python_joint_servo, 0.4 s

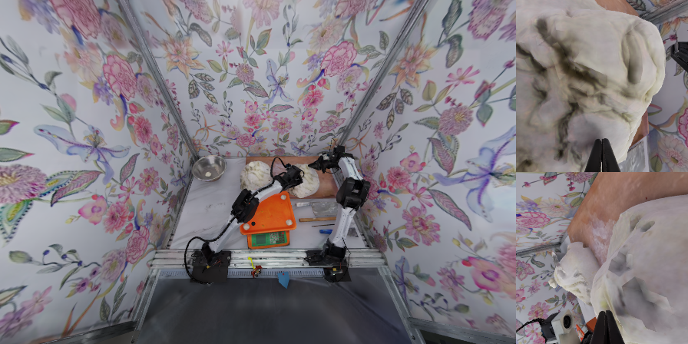R joints -14 132 121 -60 -53 26, 522 -295 160, 38 73 -57, -31 -48 -82, 0. L joints -49 144 125 -18 2 -60, 436 -215 112, 51 -63 -59, -6 -71 71, 0. Camera -127 59 893, 63 0 -78, 0 -100 0
right.servo_j([-0.252, 2.310, 2.110, -1.053, -0.920, 0.446])
right.gripper.move(0.000)
left.servo_j([-0.857, 2.506, 2.183, -0.316, 0.043, -1.053])
left.gripper.move(0.000)

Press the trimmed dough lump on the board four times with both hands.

right.servo_j([-0.252, 2.347, 2.051, -1.043, -0.877, 0.446])
left.servo_j([-0.856, 2.536, 2.148, -0.333, 0.045, -1.050])
